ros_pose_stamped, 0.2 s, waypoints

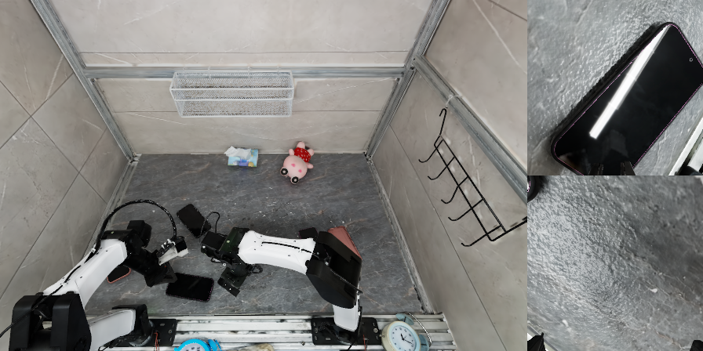R 146 9 65, 2 0 -100, 83 -55 2, 86. L 146 236 56, -8 -44 -89, -76 -55 35, 13. Camera -117 -57 888, 64 -1 -77, -1 -100 0
right_pose: {position: {x: 0.1461, y: 0.0089, z: 0.0648}, orientation: {x: 0.881, y: 0.473, z: 0.011, w: 0.005}}
right_gripper: {position: 0.0855}
left_pose: {position: {x: 0.1459, y: 0.2360, z: 0.0557}, orientation: {x: 0.880, y: -0.416, z: 0.058, w: 0.224}}
left_gripper: {position: 0.0134}

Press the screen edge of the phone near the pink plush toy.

right_pose: {position: {x: 0.1373, y: 0.0454, z: 0.0587}, orientation: {x: 0.843, y: 0.538, z: -0.002, w: 0.008}}
right_gripper: {position: 0.0848}
left_pose: {position: {x: 0.1398, y: 0.2440, z: 0.0528}, orientation: {x: 0.913, y: -0.329, z: 0.022, w: 0.241}}
left_gripper: {position: 0.0128}
